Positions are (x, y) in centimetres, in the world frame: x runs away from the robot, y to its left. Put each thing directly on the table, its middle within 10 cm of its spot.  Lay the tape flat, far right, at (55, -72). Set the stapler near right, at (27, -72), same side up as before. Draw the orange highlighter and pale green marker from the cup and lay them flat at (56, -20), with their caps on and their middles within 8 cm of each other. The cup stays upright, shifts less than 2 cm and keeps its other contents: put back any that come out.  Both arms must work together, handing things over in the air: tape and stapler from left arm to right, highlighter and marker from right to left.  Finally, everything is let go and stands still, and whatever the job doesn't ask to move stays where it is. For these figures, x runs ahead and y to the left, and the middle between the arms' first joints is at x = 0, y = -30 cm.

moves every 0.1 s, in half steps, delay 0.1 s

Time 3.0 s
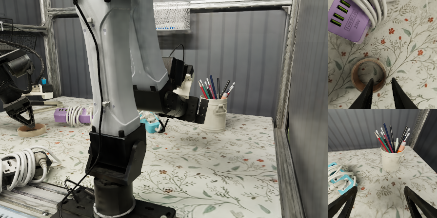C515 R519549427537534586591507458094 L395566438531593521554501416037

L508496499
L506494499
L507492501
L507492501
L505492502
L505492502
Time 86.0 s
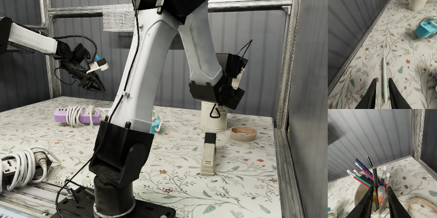C515 R554542452529520593585539465024 L437553512575566508502510401025

R503498501502500499495
R503496501
R503494501
R502494499
R502494499
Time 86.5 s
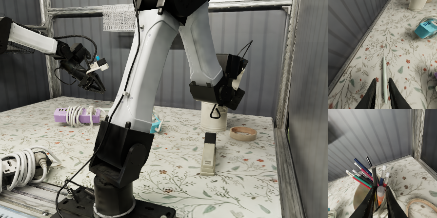C515 R554542452529520593585539465020 L437553512575566508502510401025

R502496499
R500498500502500499495
R500498500500500500495
R500500500500500500491
R500500500500500500492
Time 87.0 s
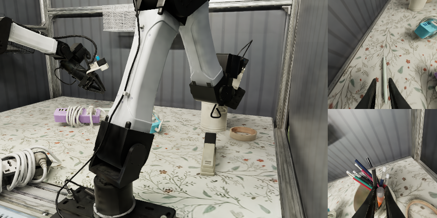C515 R554541452530519593585539465014 L437553512575566508502510401025

R500502500500500500493
R500502500500500500495
R500502500500500500495
R500502500500500500505
hold
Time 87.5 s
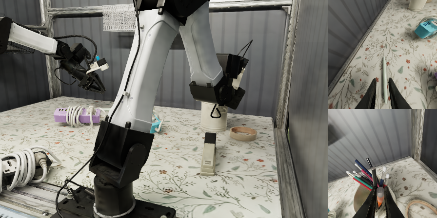C515 R554541452530519594585539465014 L437553512575566508502510401025

R500500500
hold
R501494497 L508496492498502496520
R503486497 L518492486499502494520
R507470495502502499500 L528486475498504490511
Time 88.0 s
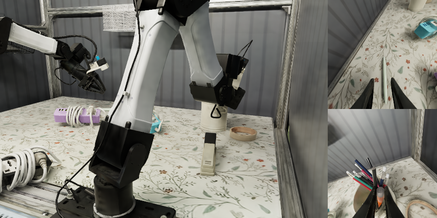C515 R555541452530519593585539465014 L437552512576565508501511401044

R508454494 L534484468497504488500
R513432490505502496500 L542478456494504487500
R516412487506502493500 L546464454496504485500
R518394486509504492500 L545450459499504483500
R518390486509502492500 L544436461503502481500
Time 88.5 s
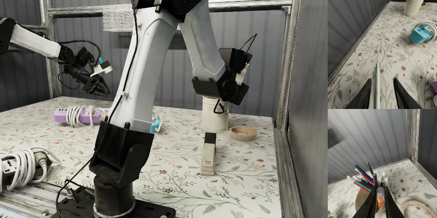C515 R558534450532518593585538463014 L445556506579561502499505400044

R514390483509502492500 L543430464504502479500
R512394482510502493500 L543428464502502480500
R504392479512502493500 L543432464502502480500
R501388476514504492500 L541438465502502480500
R496410480512502493500 L528446473502502484500
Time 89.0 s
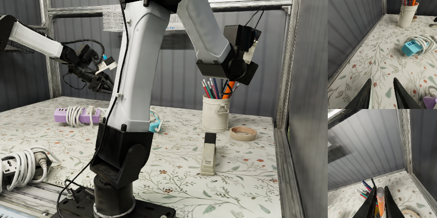C515 R562518447536510593585536462014 L453551499584554500497504400044

R474420489514502496500 L528444475502502484500
R456432499514502503500 L531440471502502484500
R432454514512500512500 L534440468502502484500
R414480528511498519500 L536440463502502484500
R416502532506496524500 L530442468502502484500
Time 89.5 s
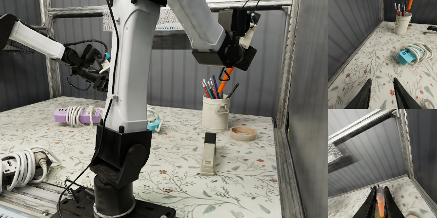C515 R556508449537504593585540465014 L460548494588548497495503400044

R422516531503498527500 L525442472504500483500
R427514527506500528500 L524442475504500483500
R429514526505500526500 L525442476504500485500
R423516529505498526500 L528440473504502485500
R423514529506500528500 L529440470504502483500
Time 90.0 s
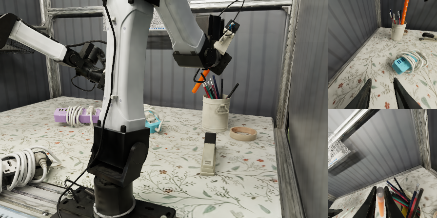C515 R542513457532508594578554468014 L466545489591542495493502400044

R429514526505500526500 L526442474503500486500
R426520530504500529500 L525444472503500486500
R428526531504500529500 L528442473502500484500
R433530531501500528500 L524444475503500486500
R430536534501498528500 L520446476503500486500
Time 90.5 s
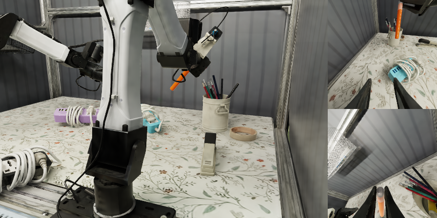C515 R527516464528511595569567472014 L472542485593536492491502400044

R428536535502500530500 L517452480503500488500
R432528534503500527500 L514454481503500488500
R433518535505500526500 L508458488502498490500
R442508532506500524500 L502464490503498492500
R450500530509500520500 L498468494502498495500
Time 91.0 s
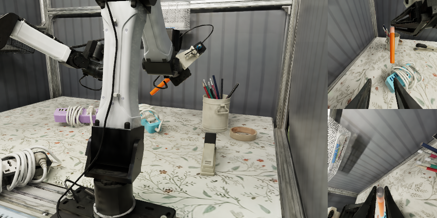C515 R514525471524517596557577472014 L475539482594532491490502400044

R455496526508500518500 L496470495
R467494520507502512500 L496470495
R472492516507502510500 L496470495
R474490515506500508500 L497470497505498496500
R474490515506500508500 L499470498505498496500
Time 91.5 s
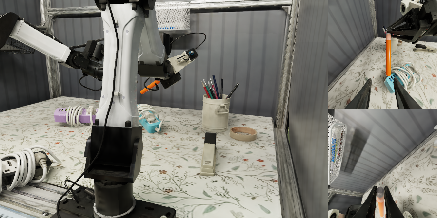C515 R508527475523518596550582473014 L475538482594532491491501400044

R473490514505498507500 L500480500
R473492514505498507500 L500496500
R475492513504498505500 L501510502
R473492514504500505500 L499512503
R478490509504500505500 L500510504
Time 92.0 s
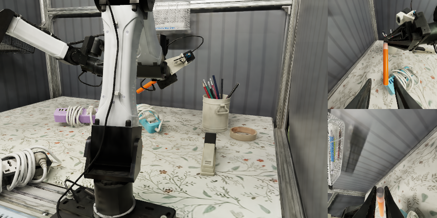C515 R505528477522518596547584474014 L475534481595529492491504401044

R482488508 L499510503
R489488505 L501510502
R491488504 L501510502
R489488505 L500508500
R489488505 L500508500
